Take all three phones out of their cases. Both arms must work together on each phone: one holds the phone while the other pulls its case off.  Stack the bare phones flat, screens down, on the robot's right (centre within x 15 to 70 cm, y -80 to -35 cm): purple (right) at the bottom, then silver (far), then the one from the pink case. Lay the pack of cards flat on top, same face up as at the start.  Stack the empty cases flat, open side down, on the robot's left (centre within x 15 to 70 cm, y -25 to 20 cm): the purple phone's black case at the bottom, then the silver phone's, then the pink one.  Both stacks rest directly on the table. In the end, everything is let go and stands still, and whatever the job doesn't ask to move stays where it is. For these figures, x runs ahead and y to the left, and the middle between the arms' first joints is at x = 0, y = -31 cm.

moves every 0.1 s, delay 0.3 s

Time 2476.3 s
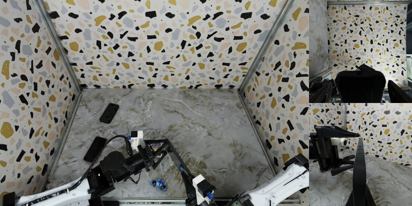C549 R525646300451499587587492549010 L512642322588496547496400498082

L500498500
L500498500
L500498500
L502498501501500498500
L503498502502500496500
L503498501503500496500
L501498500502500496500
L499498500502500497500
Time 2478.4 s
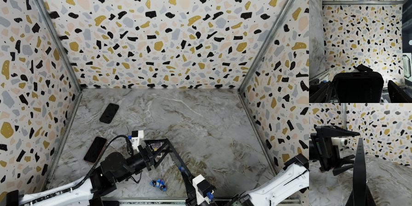C549 R525646300451499587587492549010 L513642322588491547492400495082

L500499501500500500487
L500499500500500500487
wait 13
L504497503500502500490
L508496505501503501490
L510495505501504501490
L509493504501504500490
R498501499 L508494504501503500490
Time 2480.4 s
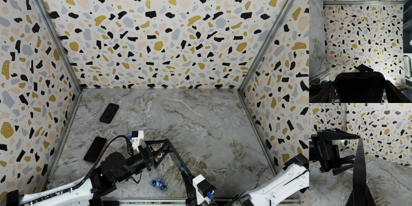C549 R525646300451499587587492548010 L513642322588492547493400495074

R497502498 L509497505500503500490
R496502497499497499491 L508498505
R495503497499497498491 L508498505500502500490
R494503496498496498491 L507498505
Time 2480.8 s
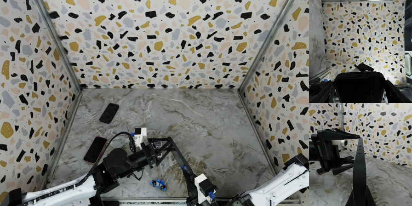C549 R527645301454498589589493545010 L515641323589492544494400495074

R493502496499496498491 L506497504
R493502496499496498491 L505495503
R492501495499496498491 L504494502
R492500495499496498491 L504495502
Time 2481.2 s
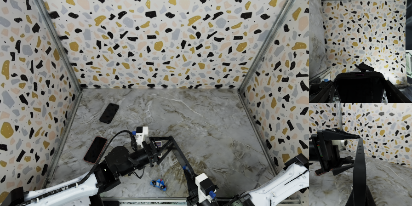C549 R528645302456497590589493544010 L516641324590493543495400495074

R493500496498496498491 L504495502
R494501496498496499491 L504496502
R494502496498496499491 L503497501
R493504496498496500491 L503499501
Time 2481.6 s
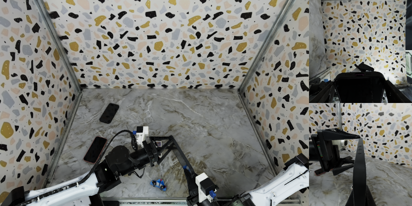C549 R528645302456497590590493544010 L517641325590493543494400495074

R493504496498496500491 L503499501
R493504495498496500491 L503499501
R493504495498495500491 L503499501
R493504495498495500491 L503499501
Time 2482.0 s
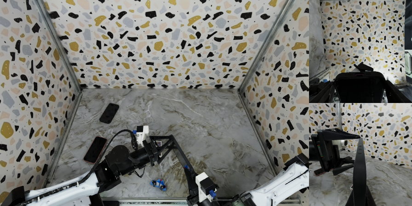C549 R528644302456497590590492544010 L517640325590492543494400494074

R493504495498495500491 L503499500
R493504495497495500491 L503499500
R493505495497495500491 L503500501
R493506495497495500491 L502500501
R493506495497495500491 L502500501
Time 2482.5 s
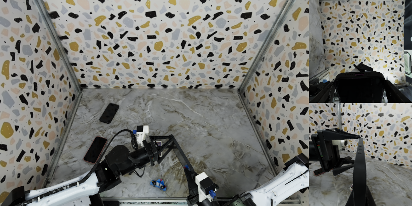C549 R528644302456497590590492543010 L517640325590491543493400494074

R493505495497495500491 L503500500
R493505495497495500491 L502500500
R493505495497495500491 L502499500
R493505495497495500491 L502499500
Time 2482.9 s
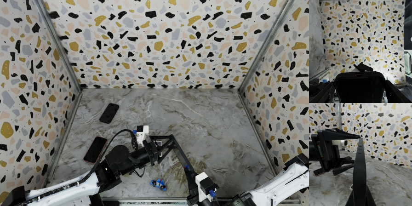C549 R528644302456497590590492543010 L517640325590492543493400494074

R493504495497495500491 L502499500
R493504495497495500491 L502499500
R493504495497495500491 L504499501499501501490
R493504495497495500491 L505499502
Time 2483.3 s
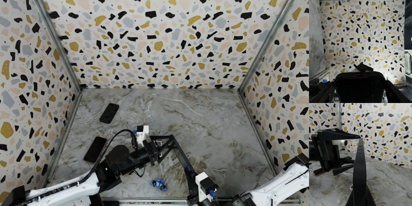C549 R528644302456497590590492543010 L517640325590492543494400494074

R493504495497495500491 L506499503
R493504494498495500491 L506500503499502501490
R492505494498495499491 L506500503
R492505493498495499491 L507500503
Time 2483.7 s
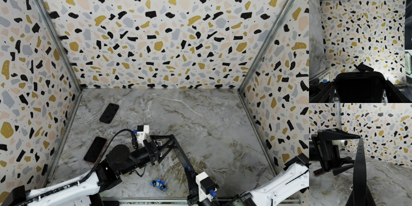C549 R528644302457497590590492543010 L517640325590492543494400494074

R492505493498494499491 L506500502
R491505492498494499491 L505501502
R491505492498494499491 L504501502
R491506491498494499491 L504501502
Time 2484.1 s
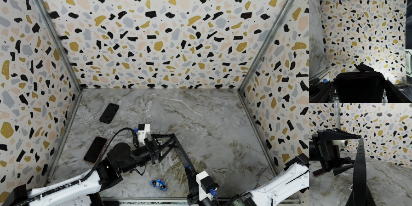C549 R528644303457497590590493542010 L518640326591493542494400495074

R491506491498494499491 L504501502
R491506492498494499491 L504502502
R491506492498494499491 L504502502
R491506492498494499491 L504502502
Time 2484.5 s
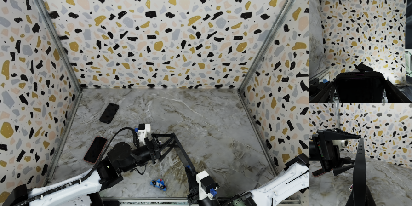C549 R528643303458497590590493542010 L518639326591493541494400495074

R491506491498494499491 L504502502
R491507491498494499491 L504502502
R491507492498494499491 L504502502
R491507492498494499491 L504502502
R491507491498494499491 L504502502
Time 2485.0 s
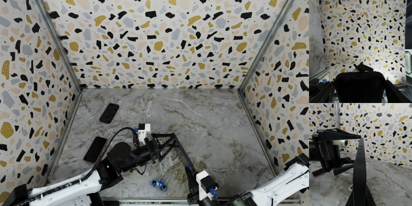C549 R528643303458497591590493542010 L518639326591492541494400495074

R491507491498494499491 L505502503499501501490
R491507491498494499491 L506503504
R491507491498494499491 L507503504499502502490
R491507491498494499491 L508503504498502502490
R491507491498493499491 L508503505498501502490
R491507490498493499491 L508503504498501502490
R490507489498493499491 L507504503
R489508489498493499491 L506505503
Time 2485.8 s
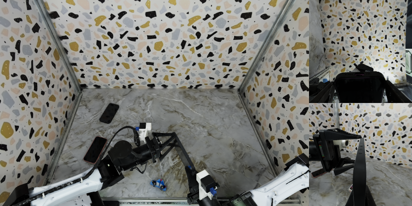C549 R529643303458497591591493541010 L519639327591493540495400495074

R489508489498493498491 L506505503
R489508489498493498491 L505505503
R489508489498493498491 L505505503
R489508488498493498491 L505505502
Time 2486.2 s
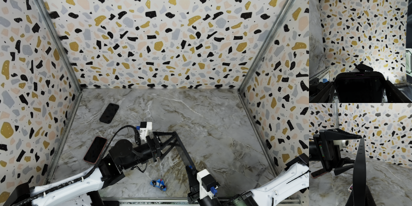C549 R529643304459497591591494541010 L520639328592493540495400495074

R489508488498493498491 L505505502
R489508488498493498491 L505504502
R488507488498493498491 L505504502
R488507488498493498491 L504503502
R488507488498493498491 L504503502
